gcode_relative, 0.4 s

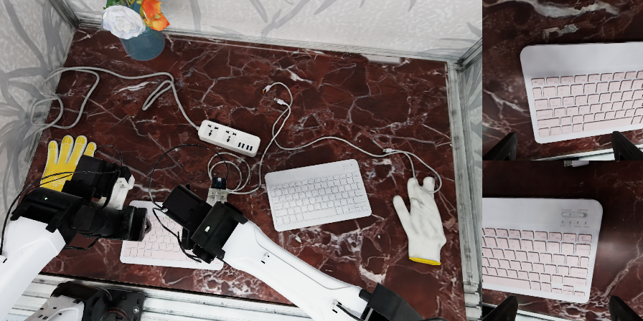R 176 69 72, -1 15 -99, 6 -99 -15, 79. L 175 254 73, 0 -16 -99, 5 -99 16, 79. Camera 141 2 777, 29 3 -96, 12 -99 0

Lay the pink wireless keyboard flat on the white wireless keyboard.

T1 G91 G1 X3.3 Y-0.3 Z-37.8 A-0.3 B0.1 C0.0 S80.0
T2 G91 G1 X-0.9 Y1.8 Z-37.1 A0.1 B0.3 C-0.2 S79.4
